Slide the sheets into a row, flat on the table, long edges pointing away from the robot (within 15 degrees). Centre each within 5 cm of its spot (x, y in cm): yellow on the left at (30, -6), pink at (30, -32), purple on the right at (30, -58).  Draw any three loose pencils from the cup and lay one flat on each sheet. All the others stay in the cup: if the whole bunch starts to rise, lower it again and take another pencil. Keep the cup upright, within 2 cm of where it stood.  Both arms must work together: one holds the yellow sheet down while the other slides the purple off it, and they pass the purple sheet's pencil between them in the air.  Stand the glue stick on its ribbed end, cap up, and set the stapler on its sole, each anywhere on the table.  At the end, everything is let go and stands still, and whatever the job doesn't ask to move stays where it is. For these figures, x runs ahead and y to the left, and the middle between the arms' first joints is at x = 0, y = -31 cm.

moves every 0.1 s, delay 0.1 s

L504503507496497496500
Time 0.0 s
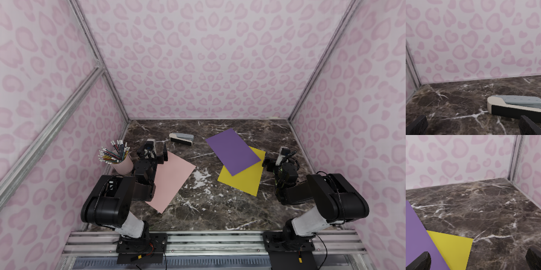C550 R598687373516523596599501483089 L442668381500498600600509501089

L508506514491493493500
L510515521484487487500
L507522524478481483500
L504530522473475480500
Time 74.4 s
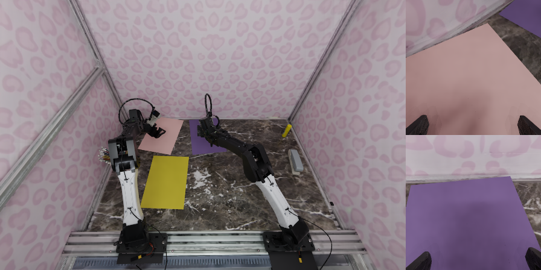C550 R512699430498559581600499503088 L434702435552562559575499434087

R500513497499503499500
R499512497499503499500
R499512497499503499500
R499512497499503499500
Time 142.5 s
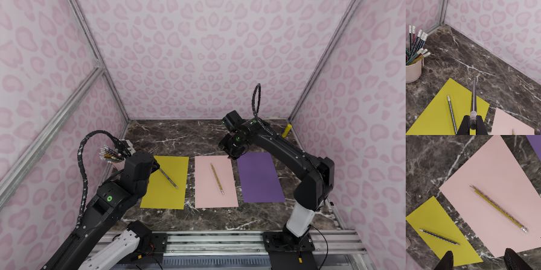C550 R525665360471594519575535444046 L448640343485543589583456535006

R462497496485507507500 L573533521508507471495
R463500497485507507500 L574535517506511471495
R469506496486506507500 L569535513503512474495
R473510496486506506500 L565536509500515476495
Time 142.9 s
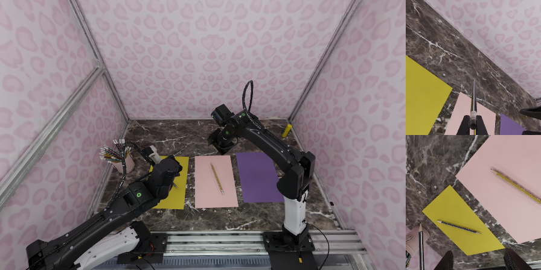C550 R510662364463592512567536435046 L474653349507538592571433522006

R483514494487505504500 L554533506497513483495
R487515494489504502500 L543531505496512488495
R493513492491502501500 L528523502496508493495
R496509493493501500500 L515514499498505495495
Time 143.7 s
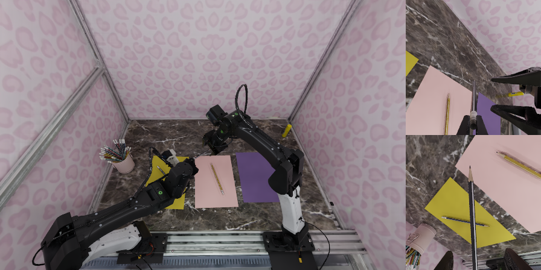C550 R506665364459591506562532429046 L490661352525538589561422516006

R498506495496500499500 L500513497498502502495
R499506496497500499500 L500508498
R500504497 L500505499
hold
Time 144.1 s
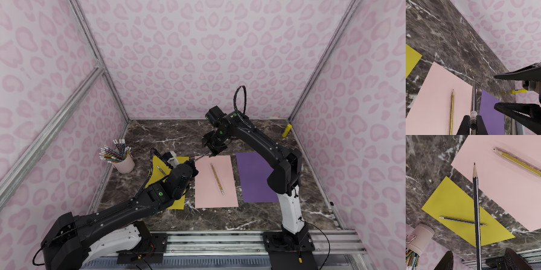C550 R505666363460591503562530428046 L490664351526540588562423516006

R501498499
R501498499
R501498499
hold
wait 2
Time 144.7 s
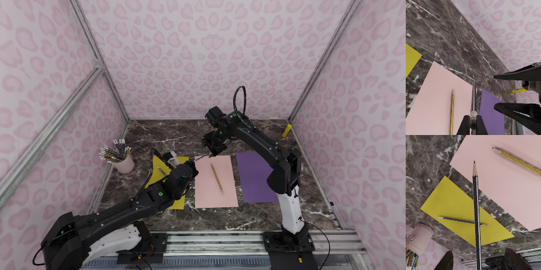C550 R505667363460591502562529428046 L490665351526540588562423516006

hold
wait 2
R494507498
R489514496502500501500
R485516497503500502500
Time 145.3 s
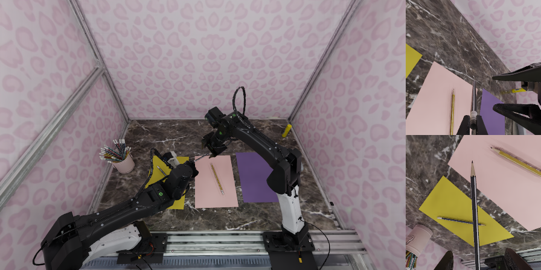C550 R505669362461592501563528427046 L490665351526540588562424516006

R485512501505500503494
R486502508507501505494
R489499511507502505500
R492496510506502504500
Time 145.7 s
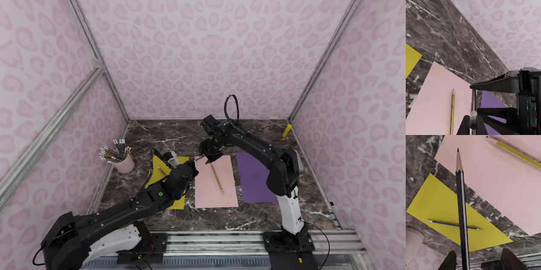C550 R502676359461592499564527428040 L490665351526540588563424516006

R493495509505501503494
R494497507505501502494
R495500506504501501500
R495503506503501501500
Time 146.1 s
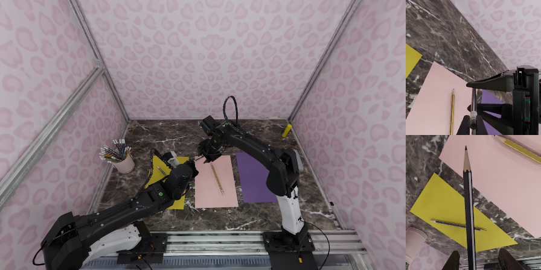C550 R500677359459591501563529428035 L490665351526540588563424516006

R497502506503501501500
R498502506503501501500
R498501506
R498498506503501500466
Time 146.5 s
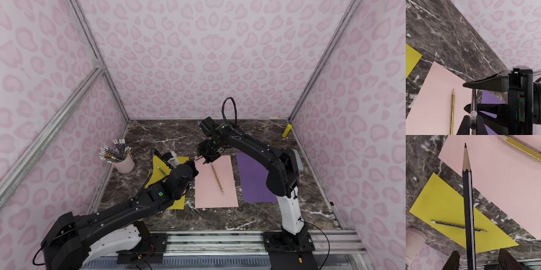C550 R499678359459591501563529428035 L490665351526540588563424516006

R498497506503501501466
R499497505503500500487
R500498503501500500495
R500498503501500500496
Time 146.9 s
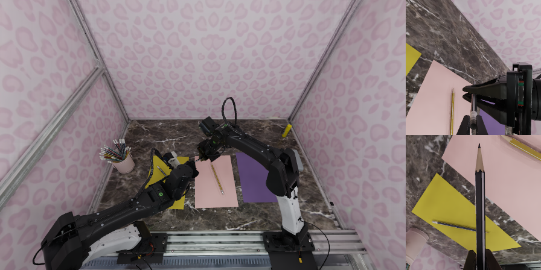C550 R499678360458591503563531428006 L490665351527540588563424516006

R500498503501500500496
R500498502
R500499502
R500499502
R500499502
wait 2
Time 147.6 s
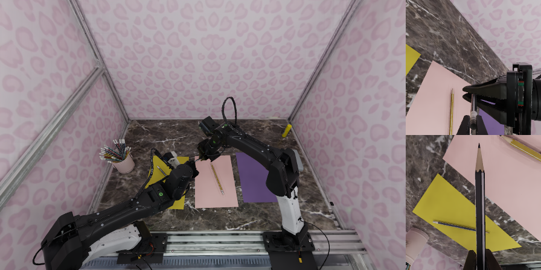C550 R499678360459591503563531428006 L490664351527539588562423515006

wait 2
L499501500499499501525
L499501500499499501525
L500501500499500500518
L502499500
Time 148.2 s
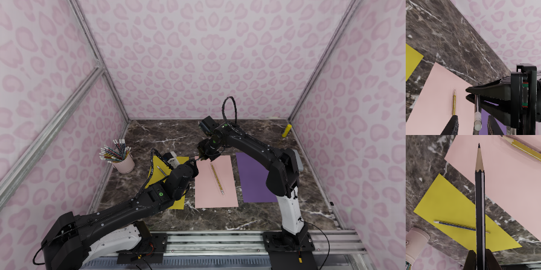C550 R499677361459591504562531428006 L489665351525540588563424516029

L503498500
L503498500
L496494485499500500500
L489490471498499501500
R521502500505498496495 L486481460500499500500
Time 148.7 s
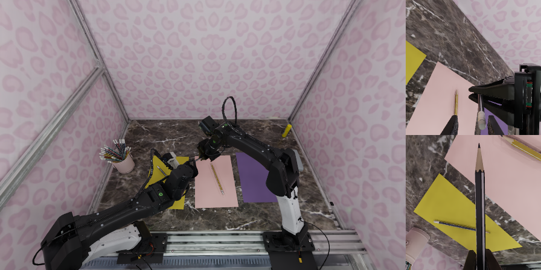C550 R499677361458591504562531428006 L489665350524541588564425518029

R542502501509497493495 L485477457
R566506499512495489496 L487483469501498501500
R579500503515495489495 L489492482500497502500
R583501506516494488496 L490498493500497502500
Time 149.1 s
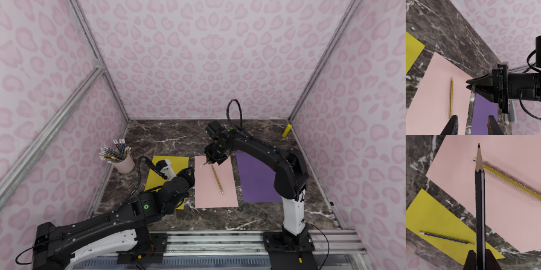C550 R512682358466594506567528431006 L487657337529538588561422514029

R582507504515493487495 L494501497499497502500
R581513504513493484495 L497498498
R581517503512492482495 L498497499
R581517505512493480496 L499496499
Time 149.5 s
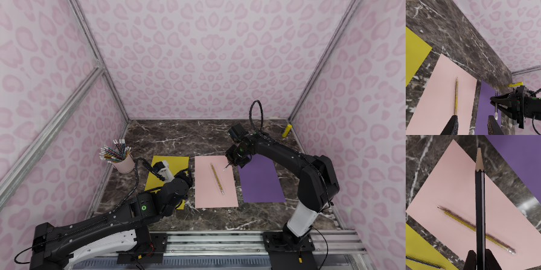C550 R539686359479596515572526435006 L485658336526540588562423517029

R581518506513493479496 L500496499
R578522506511494477495 L500496499
R575526505509496476495 L500496499
R557531502505496478495
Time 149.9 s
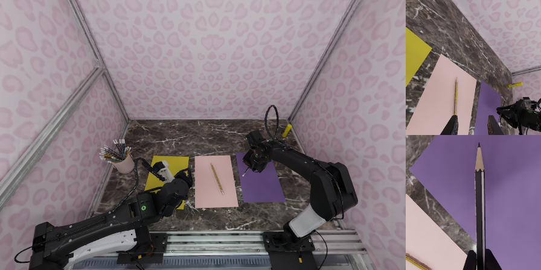C550 R564694358497597522578516439006 L485657336526540588562423517029

R541534498503495480495
R522528499502495485496
R512526499501496489496
R507521499500497493495
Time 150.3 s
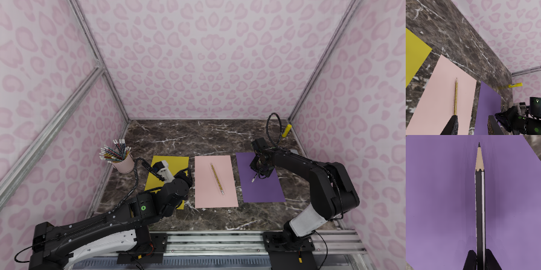C550 R577703358513596524581504441006 L485657336525539588562423517029

R504518496499498495495
R503512496499499496495
R503509496499499497495
R503507495498499497519
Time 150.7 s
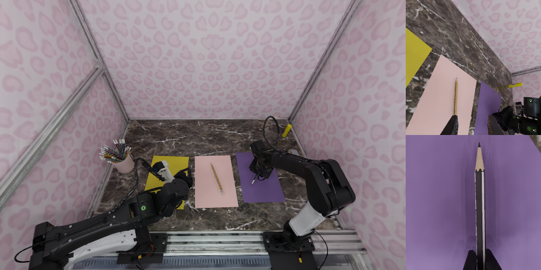C550 R577707358516596525582502442006 L485657336525540588562423517029

R503506494498499497520
R504507494498499497515
R504507493498499497500
R503506494498499498500
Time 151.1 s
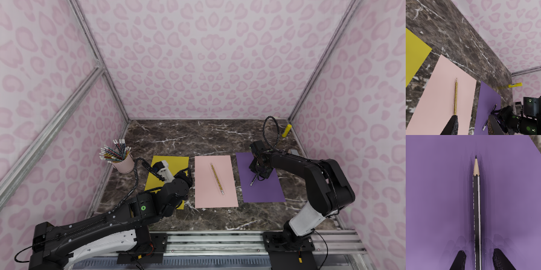C550 R577708358516595525582501442024 L485657336525539588562423517029

R501504496
hold
hold
hold
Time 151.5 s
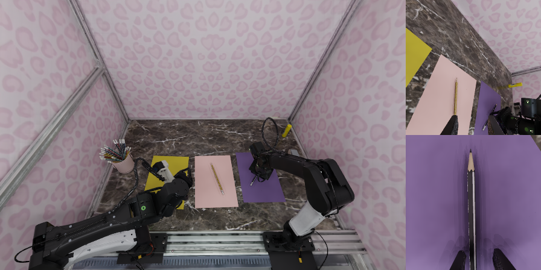C550 R578709357517596524582499443024 L485657336525539588562423517029

hold
R501487498499500500500
R502474496498500499500
R506457489495499499500
R509442484494499498500
R511432487498500499500
R511430490500500500500
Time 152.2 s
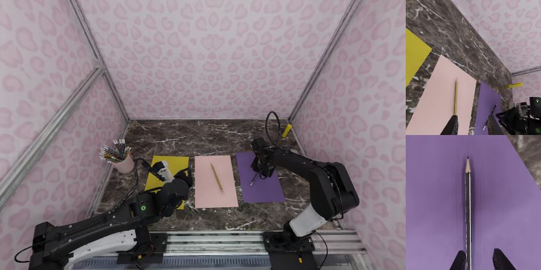C550 R578698356518596522583497444024 L485657336525539588562423517029

R510442494501501501500
R510454496502502501500
R507472495
R505484493
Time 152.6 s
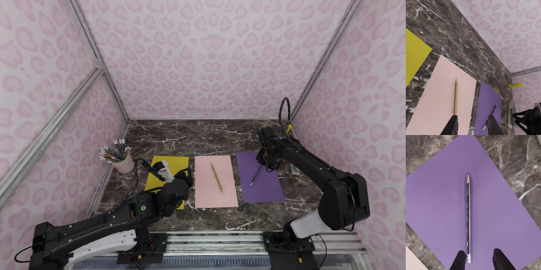C550 R580682356517595525583499444024 L485657336525539588562423517029

R504488495
R503488498
R503488499
R503488500
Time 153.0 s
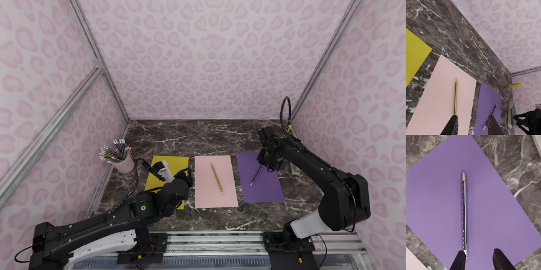C550 R581682355518596523583497444024 L485657336525539588562423517029

R502489501
R501492501
R500497500
R499500499
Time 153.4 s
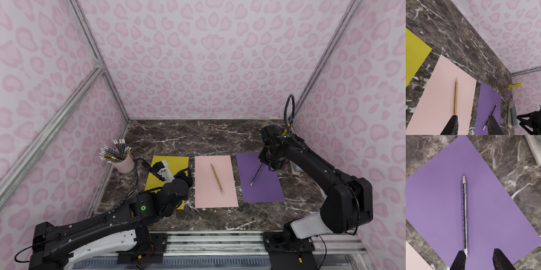C550 R581679355518595525582499443024 L485657336525539588562423517029

hold
hold
hold
hold
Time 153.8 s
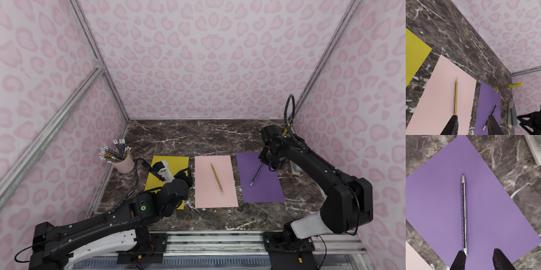C550 R581679355518595524582499443024 L485657336525539588562423517029

hold
hold
hold
hold
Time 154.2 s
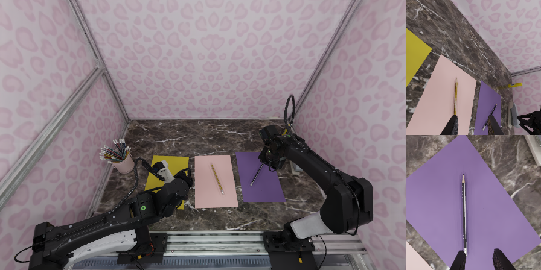C550 R581679355518595524582499443024 L485657336525539588562423517029

hold
hold
hold
hold
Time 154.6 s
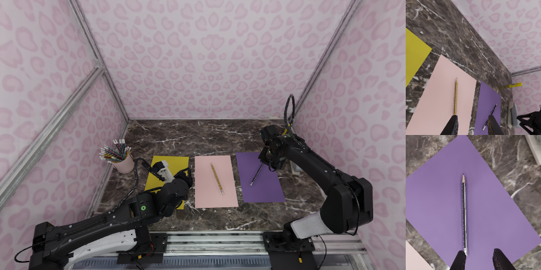C550 R581679355518595524582499443024 L485657336525539588562423517029

hold
hold
